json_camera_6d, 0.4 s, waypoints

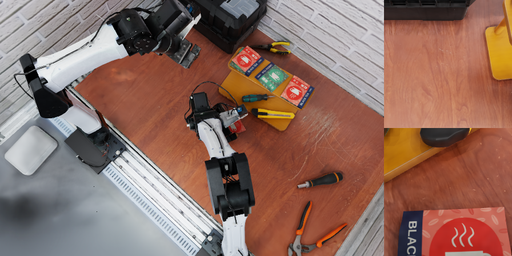R 139 -13 988, 60 -2 80, 39 88 -27, 89. L -23 -245 797, 38 -19 90, 76 63 -19, 88. Camera 957, 0 -29 -96
{"right": {"position": [0.139, -0.013, 0.988], "rotation": [0.699, -0.478, -0.532, 0.393, 0.878, -0.272], "gripper": 0.089}, "left": {"position": [-0.023, -0.245, 0.797], "rotation": [0.529, -0.756, -0.384, 0.757, 0.625, -0.188], "gripper": 0.088}}

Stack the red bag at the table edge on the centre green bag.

{"right": {"position": [0.139, -0.008, 0.993], "rotation": [0.700, -0.491, -0.518, 0.401, 0.871, -0.284], "gripper": 0.089}, "left": {"position": [-0.023, -0.245, 0.797], "rotation": [0.529, -0.756, -0.384, 0.757, 0.625, -0.188], "gripper": 0.089}}
